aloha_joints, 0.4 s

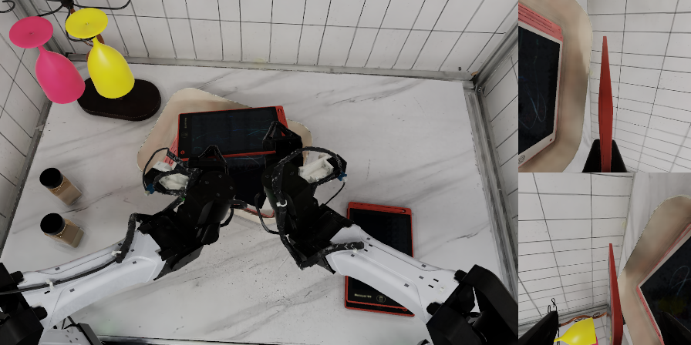R joints 46 96 57 17 34 103, 396 -26 198, 93 17 -32, -31 -6 -95, 88. L joints -45 88 48 14 -44 -110, 375 95 195, 95 2 -32, 32 4 95, 5. Camera 14 -3 877, 43 1 -90, 5 -100 1
[-0.777, 1.530, 0.836, 0.236, -0.773, -1.925, 0.05, 0.810, 1.683, 0.990, 0.302, 0.601, 1.791, 0.95]

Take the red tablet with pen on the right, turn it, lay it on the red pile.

[-0.777, 1.530, 0.834, 0.236, -0.773, -1.925, 0.00, 0.812, 1.681, 0.987, 0.304, 0.604, 1.791, 0.90]
